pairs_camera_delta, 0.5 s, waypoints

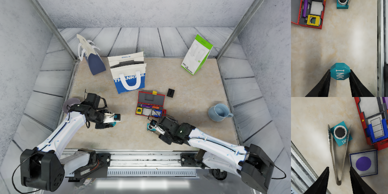R 108 216 783, -23 27 94, 51 -79 35, 47. L -202 150 781, 43 38 82, 0 91 -42, 40. Camera 850, 0 -43 -90

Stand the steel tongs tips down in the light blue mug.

R: position x=-5 y=+1 z=+6 rotation rx=+0.0 ry=-1.2 rz=+1.1 grip=+1 | L: position x=+0 y=+0 z=+0 grip=-40
